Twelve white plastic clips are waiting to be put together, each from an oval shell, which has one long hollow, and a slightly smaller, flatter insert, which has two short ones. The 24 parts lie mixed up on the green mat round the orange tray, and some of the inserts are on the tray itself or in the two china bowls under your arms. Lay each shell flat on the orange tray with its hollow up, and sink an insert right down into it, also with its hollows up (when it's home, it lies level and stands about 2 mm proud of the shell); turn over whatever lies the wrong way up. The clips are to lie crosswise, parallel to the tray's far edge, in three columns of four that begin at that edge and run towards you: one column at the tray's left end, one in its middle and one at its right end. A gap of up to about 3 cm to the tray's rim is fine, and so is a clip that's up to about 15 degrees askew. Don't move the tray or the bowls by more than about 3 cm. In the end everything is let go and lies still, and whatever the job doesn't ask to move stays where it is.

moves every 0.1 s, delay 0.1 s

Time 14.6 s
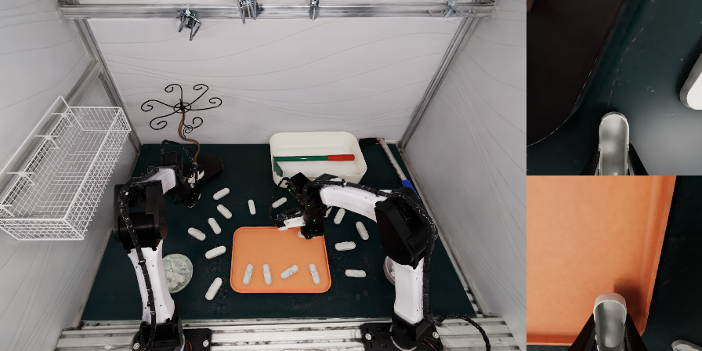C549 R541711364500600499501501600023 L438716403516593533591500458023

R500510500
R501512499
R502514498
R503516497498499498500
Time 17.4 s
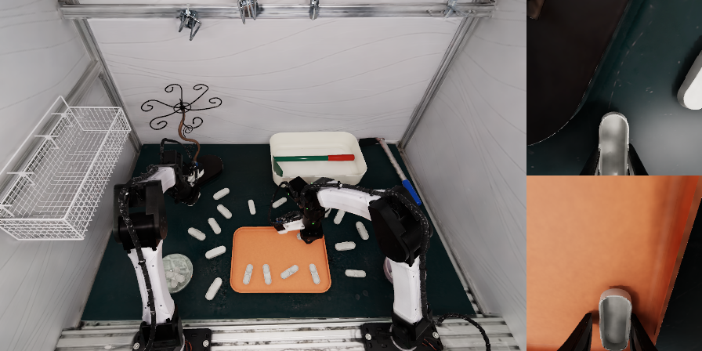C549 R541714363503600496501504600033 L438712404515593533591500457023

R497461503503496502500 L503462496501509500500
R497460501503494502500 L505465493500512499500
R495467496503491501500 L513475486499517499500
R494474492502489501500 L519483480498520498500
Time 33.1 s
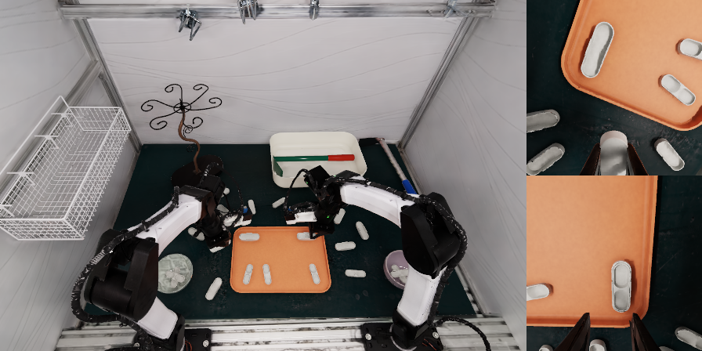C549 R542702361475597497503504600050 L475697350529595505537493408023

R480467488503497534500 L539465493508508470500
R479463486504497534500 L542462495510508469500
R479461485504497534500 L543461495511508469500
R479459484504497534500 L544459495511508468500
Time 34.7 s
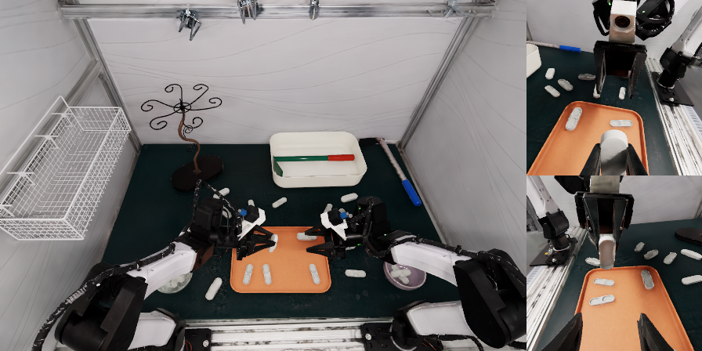C549 R532679342402519499501509600051 L511674341598519506508487401023

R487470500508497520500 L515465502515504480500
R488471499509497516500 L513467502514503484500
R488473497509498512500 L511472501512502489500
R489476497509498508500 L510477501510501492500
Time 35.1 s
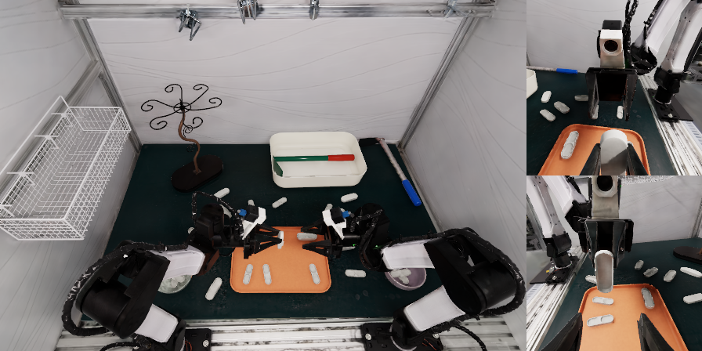C549 R529676343400505499499508600051 L515670342600505503504492400023

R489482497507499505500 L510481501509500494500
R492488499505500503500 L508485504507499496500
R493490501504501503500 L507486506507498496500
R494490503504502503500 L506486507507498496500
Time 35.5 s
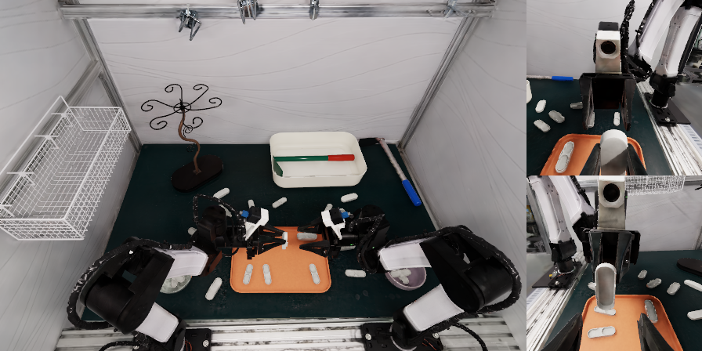C549 R527674341400503496496505600051 L517669340600503500501494400023

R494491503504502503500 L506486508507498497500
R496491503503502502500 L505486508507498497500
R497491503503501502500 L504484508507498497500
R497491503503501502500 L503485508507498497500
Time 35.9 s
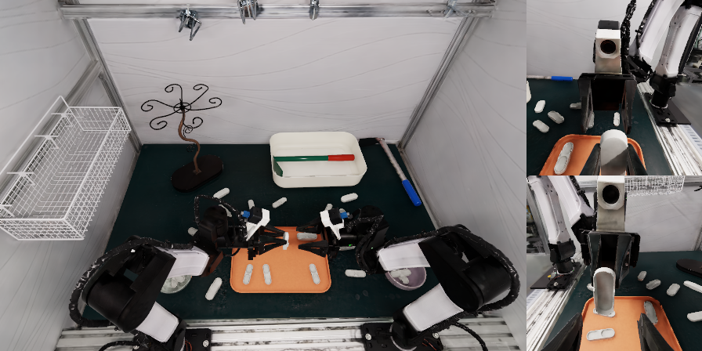C549 R526674341400503497497504600051 L517669340600503500501494400023

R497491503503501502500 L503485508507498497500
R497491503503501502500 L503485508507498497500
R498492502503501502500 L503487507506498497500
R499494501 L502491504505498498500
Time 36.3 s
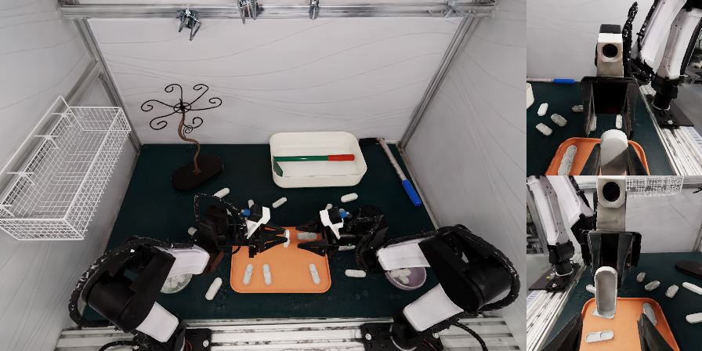C549 R525673342400502497498503600051 L518667341600502502502496400023

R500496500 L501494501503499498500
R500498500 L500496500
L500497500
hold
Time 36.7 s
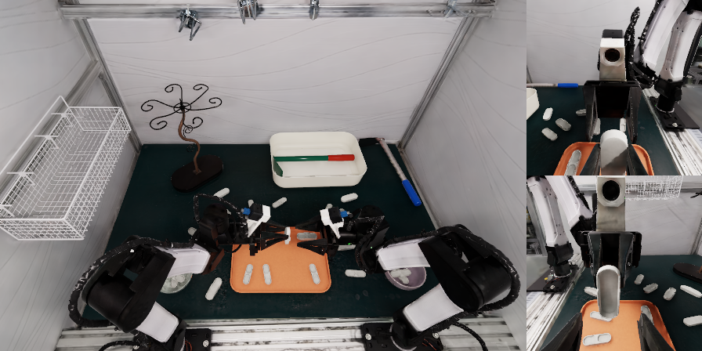C549 R525672342400501498498502600051 L518666342600500503503499400023

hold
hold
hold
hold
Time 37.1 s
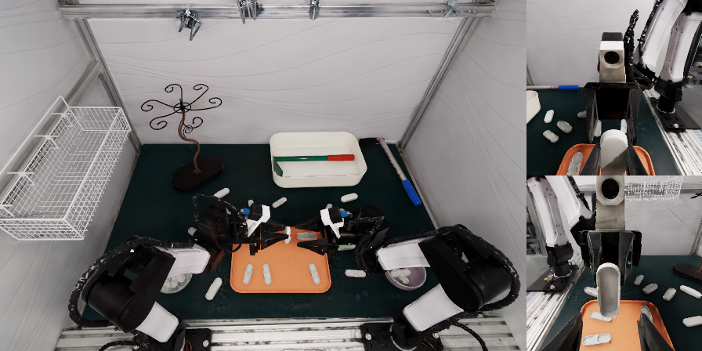C549 R525672342400501498498502600051 L518665342600500503503500400023

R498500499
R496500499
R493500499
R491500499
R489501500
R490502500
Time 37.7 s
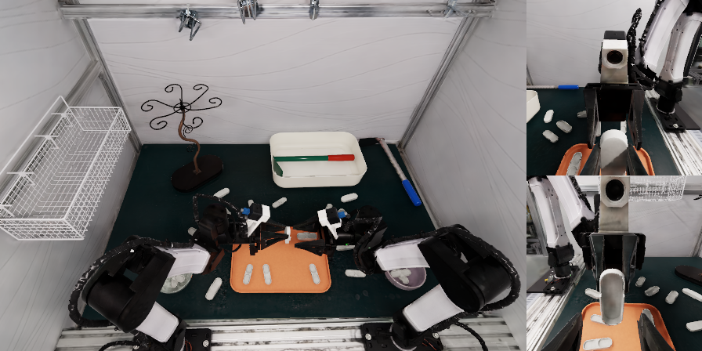C549 R523671341400501497497501600051 L518665342600500503503500400023

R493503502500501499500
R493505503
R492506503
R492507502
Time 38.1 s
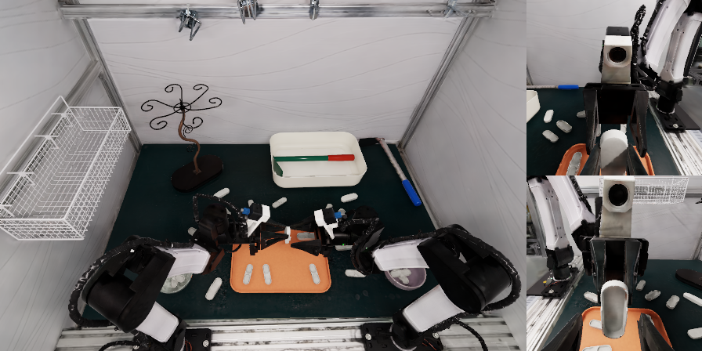C549 R520670341400500497497499600051 L518665342600500503503500400023

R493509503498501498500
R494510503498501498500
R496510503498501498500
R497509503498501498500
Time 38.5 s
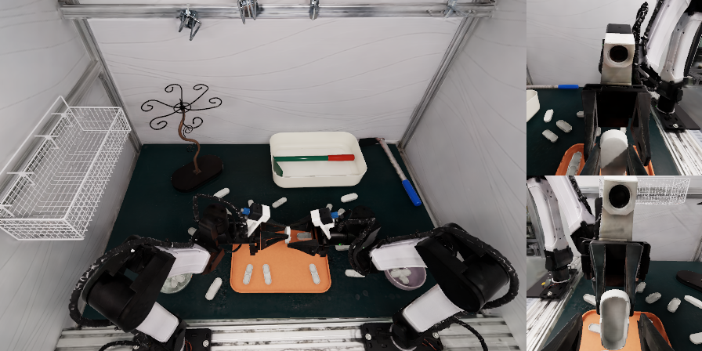C549 R518670341400500497497500600051 L518665342600500503503499400023

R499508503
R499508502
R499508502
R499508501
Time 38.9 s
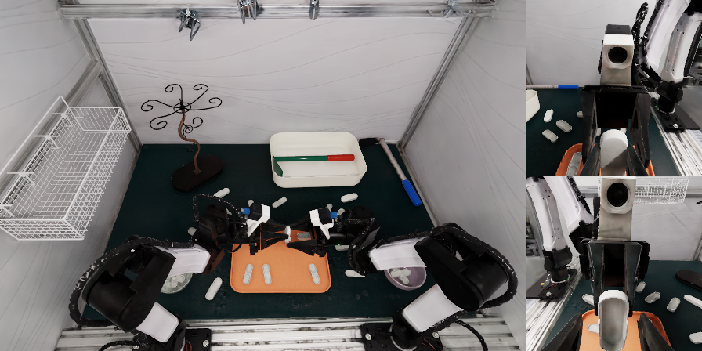C549 R518670341400500497497500600051 L518665342600500503503499400023

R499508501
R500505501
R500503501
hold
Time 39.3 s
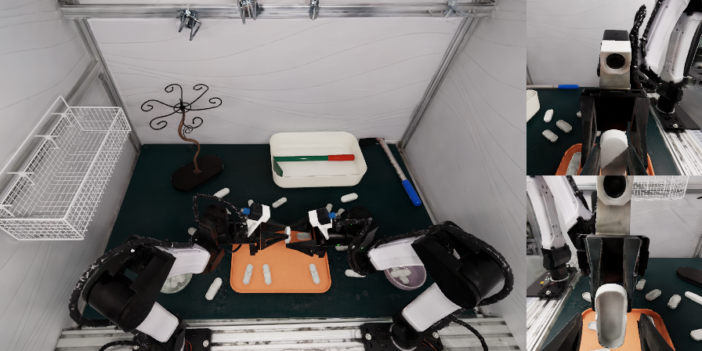C549 R518672341400501498498501600051 L518665342600500503503499400023

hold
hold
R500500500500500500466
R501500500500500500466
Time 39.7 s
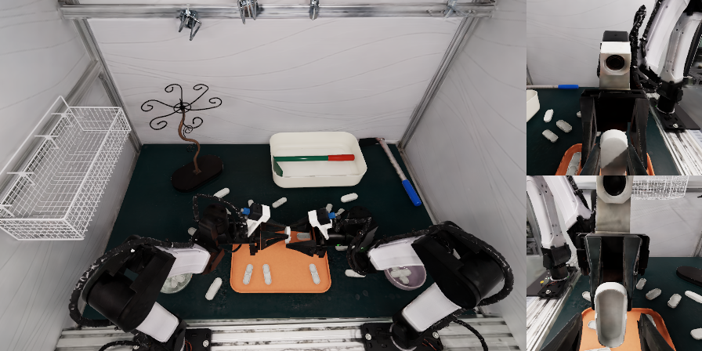C549 R518672341400501498498501600037 L518665342600500503503499400023

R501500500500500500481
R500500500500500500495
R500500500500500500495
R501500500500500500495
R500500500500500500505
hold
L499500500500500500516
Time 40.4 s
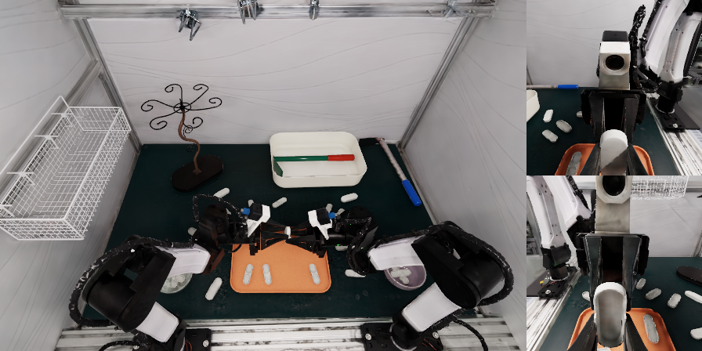C549 R518672341400502498498501600023 L518665342600500502502499400023

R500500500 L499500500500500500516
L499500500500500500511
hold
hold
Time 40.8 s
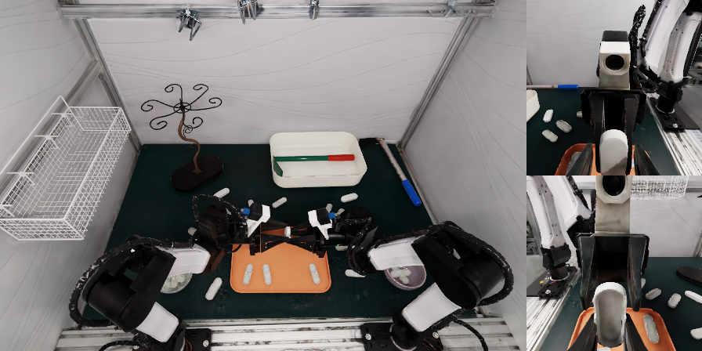C549 R518672341400502498498501600023 L518666342600500502502499400038

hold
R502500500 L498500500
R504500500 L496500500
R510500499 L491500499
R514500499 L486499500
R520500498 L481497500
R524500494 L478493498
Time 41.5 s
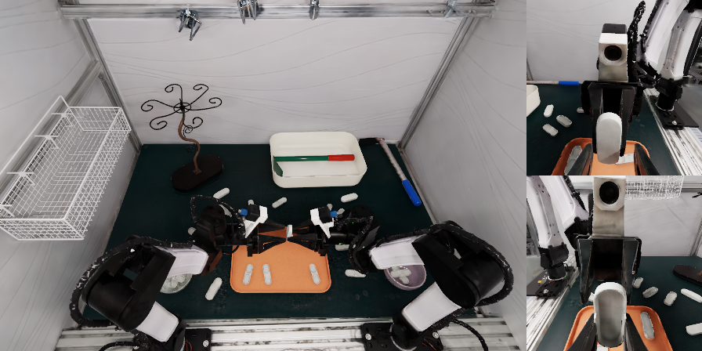C549 R521673343400502500500501600023 L515668342600501504504497400038

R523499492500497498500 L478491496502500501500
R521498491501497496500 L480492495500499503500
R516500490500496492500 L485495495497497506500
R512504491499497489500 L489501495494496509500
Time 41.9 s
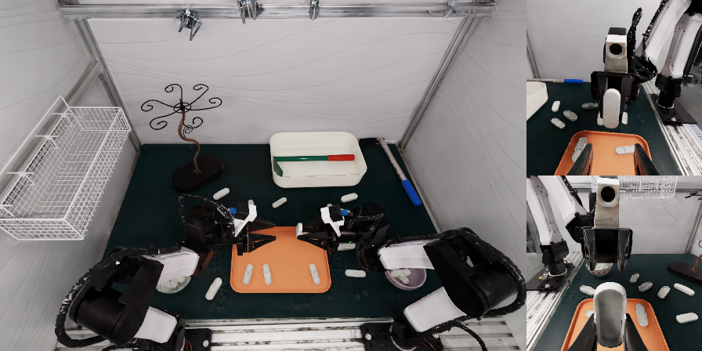C549 R527671343400504501501499600023 L508665342600502507507497400038

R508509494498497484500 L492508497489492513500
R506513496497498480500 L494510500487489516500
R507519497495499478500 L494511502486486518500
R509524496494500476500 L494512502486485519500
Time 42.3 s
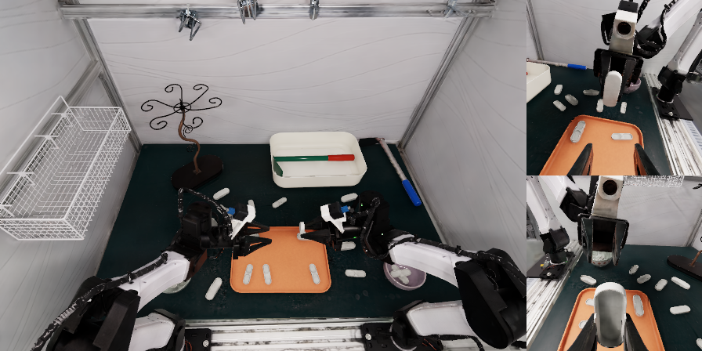C549 R528670345402519500499496600023 L506667341598516514516487402038

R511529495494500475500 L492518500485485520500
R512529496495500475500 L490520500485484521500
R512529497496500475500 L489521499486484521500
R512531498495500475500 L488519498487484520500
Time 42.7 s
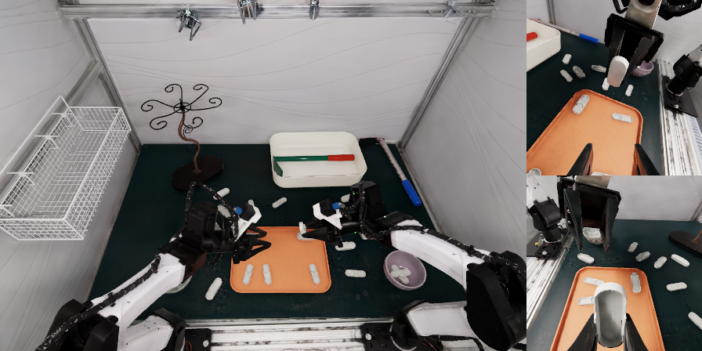C549 R531675347408540501500498600023 L505673339590537522532476408038

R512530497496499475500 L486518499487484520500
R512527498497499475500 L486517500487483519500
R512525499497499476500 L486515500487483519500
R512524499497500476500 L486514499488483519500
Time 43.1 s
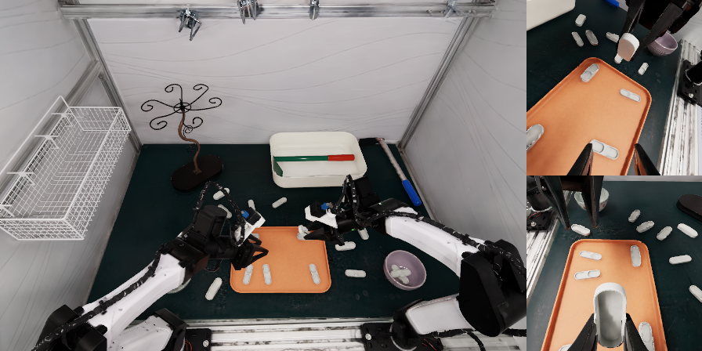C549 R533682349421561500500499600023 L502681337577558526549472418038

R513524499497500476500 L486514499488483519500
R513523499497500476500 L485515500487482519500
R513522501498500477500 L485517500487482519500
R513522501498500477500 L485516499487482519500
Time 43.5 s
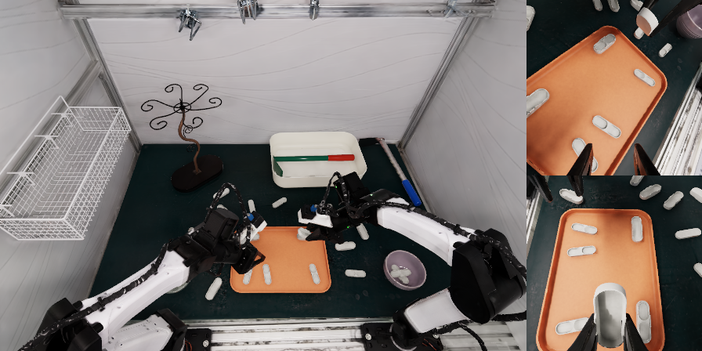C549 R536688351436577500500499600023 L499687335560575526565472429038

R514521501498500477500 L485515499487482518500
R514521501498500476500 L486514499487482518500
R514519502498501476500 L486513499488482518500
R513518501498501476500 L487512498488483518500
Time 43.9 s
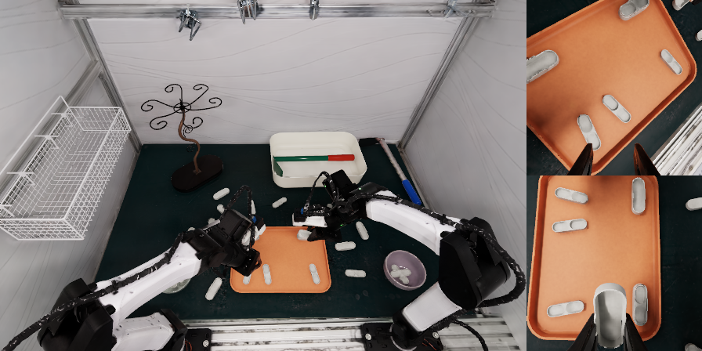C549 R538694353455589501499499600023 L496694333542589521579476444038

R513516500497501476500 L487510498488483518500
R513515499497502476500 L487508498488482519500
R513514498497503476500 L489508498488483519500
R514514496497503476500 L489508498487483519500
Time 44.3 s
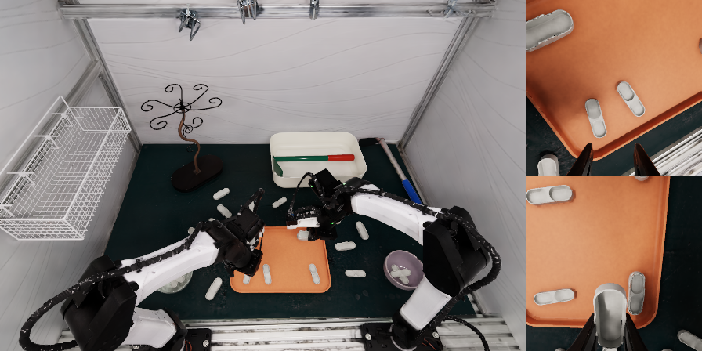C549 R539698356475597502498498600023 L494699333522597512590485459038

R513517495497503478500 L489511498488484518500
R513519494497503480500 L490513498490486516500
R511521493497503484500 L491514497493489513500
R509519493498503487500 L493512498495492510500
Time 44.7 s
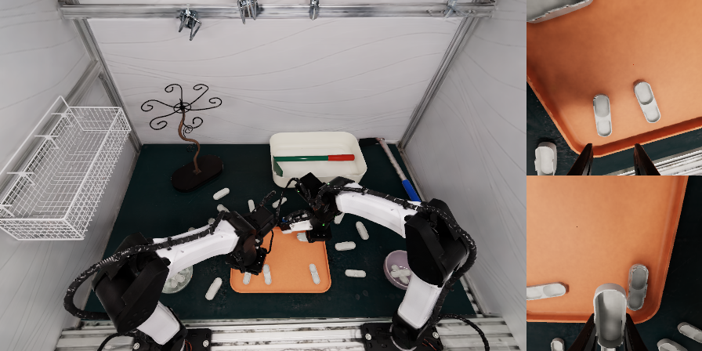C549 R541703356493600501498499600023 L493705332507600502596494472038

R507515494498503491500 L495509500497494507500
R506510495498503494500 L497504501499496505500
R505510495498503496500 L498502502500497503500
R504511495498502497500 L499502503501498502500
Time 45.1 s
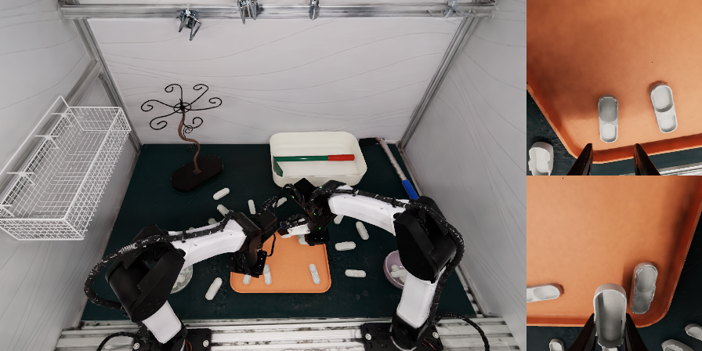C549 R542706356499600502499498600023 L492708331502600499597498476038

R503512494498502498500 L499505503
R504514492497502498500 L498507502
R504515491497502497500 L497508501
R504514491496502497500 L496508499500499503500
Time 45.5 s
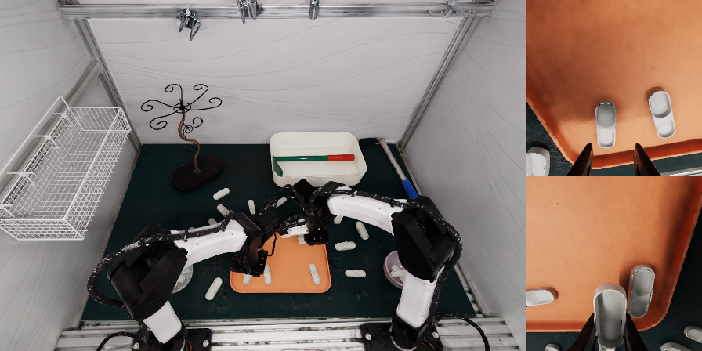C549 R542708356499600503499497600023 L493710332503600500597497477038

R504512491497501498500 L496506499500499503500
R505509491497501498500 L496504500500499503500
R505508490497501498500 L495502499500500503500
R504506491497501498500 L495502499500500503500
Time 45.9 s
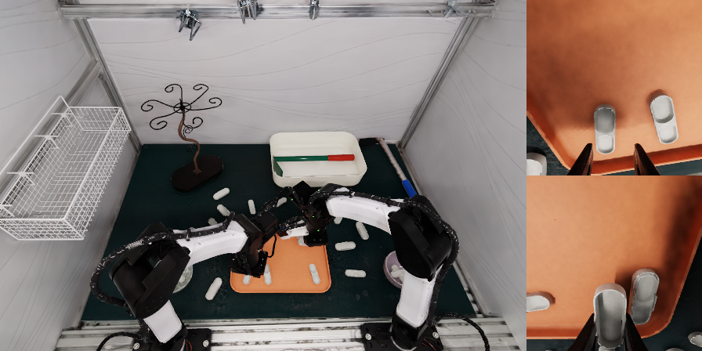C549 R542710356499600503499497600023 L493711332503600500597497477038

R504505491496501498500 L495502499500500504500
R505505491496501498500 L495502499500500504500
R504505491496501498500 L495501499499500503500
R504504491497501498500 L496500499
